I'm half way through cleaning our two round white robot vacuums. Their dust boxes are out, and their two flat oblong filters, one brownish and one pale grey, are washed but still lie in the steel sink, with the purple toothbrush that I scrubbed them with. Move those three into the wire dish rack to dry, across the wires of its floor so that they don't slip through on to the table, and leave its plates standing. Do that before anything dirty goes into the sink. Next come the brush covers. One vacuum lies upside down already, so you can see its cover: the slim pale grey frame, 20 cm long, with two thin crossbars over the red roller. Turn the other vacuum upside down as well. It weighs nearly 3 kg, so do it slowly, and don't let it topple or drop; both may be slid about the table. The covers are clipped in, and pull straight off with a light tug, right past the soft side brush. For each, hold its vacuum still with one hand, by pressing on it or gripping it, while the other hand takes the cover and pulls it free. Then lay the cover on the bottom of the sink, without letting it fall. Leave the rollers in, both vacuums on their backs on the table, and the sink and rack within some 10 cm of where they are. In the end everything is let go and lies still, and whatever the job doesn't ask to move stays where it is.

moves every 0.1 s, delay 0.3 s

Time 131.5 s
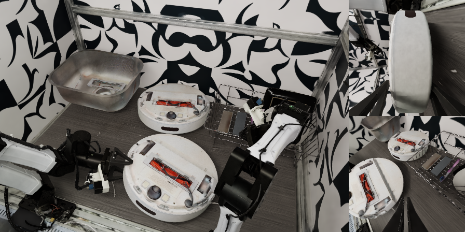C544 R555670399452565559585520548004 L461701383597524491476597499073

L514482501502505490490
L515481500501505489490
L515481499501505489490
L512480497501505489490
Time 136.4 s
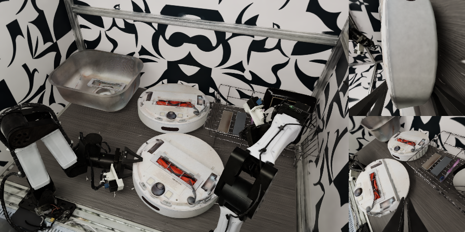C544 R555670399452565559585520548004 L467711394597526501474597501076

L490526474488509509507
L490525474488509509500
L491525474488509509500
L490525473488509508500
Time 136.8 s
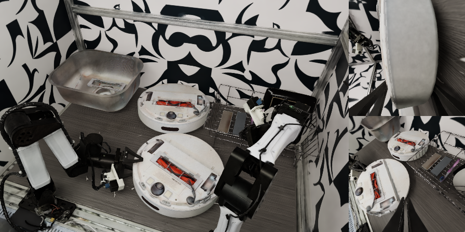C544 R555670399452565559585520548004 L467712394596526502474596501077

L490524473488509508500
L490524473488509508500
L490524473488509508500
L490524473488509508500
R491509492498501501500 L491523475487508508514
R483519485495503501500 L491521478487507508500
R476526478493505502500 L491520479487506508500
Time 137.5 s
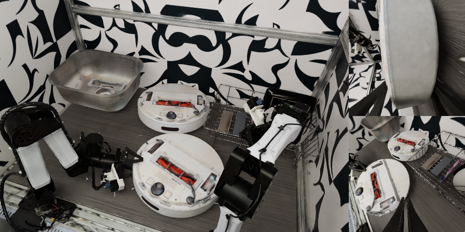C544 R555670399452565559585520548004 L467712394596527502473596501077

R474523478493505500500 L490519480488505508494
R476522480494506499500 L490517481489504507495
R478524481493507499500 L491515483489504507500
R481525482493507499500 L491513485489503506504
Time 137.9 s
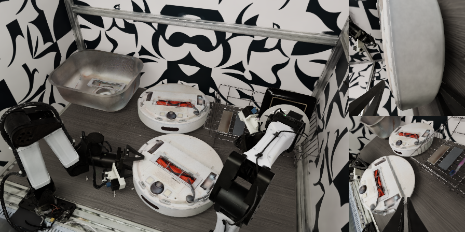C544 R548678392450567555585528544004 L468712395596527502473596498089

R485522485494507498500 L492512485489503506500
R489518489495506498500 L492512485490503505500
R495511494497505498500 L492513485491503505500
R496509496498504498500 L492513484491503505500
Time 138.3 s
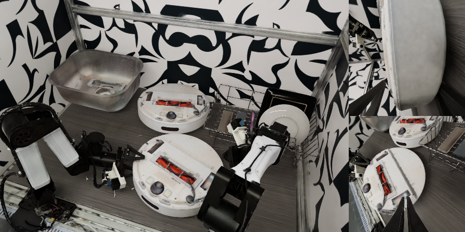C544 R540685385451571551587532538004 L468712395596528502472596496091

R496509496498503498500 L492513484491504505500
R495510494498503498500 L492513484492504505500
R496508495498503498500 L492513484492504505500
R497507496499503498500 L492513484492504504500
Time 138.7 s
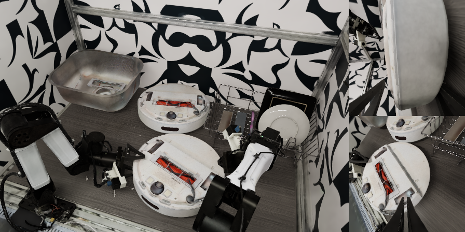C544 R537689383453573550588534533004 L468712396596529503471596495091

R497506497499502498500 L492512484492504504500
R497506496499502498500 L492513484492504504500
R497506496499502498500 L492512485493504504500
R498505497500501497500 L492513486494504504500
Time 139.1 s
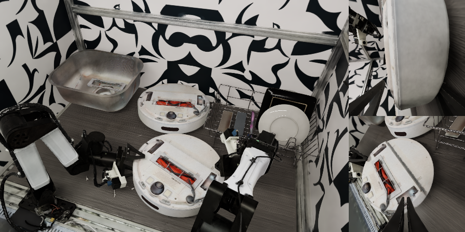C544 R535691381453574549588536531004 L468712396596529503471596494091

R500503499500501497500 L493512487494504504500
R501502501 L494512489495503504500
R502501501 L495511492496503504500
R502501501 L497510495497502503500
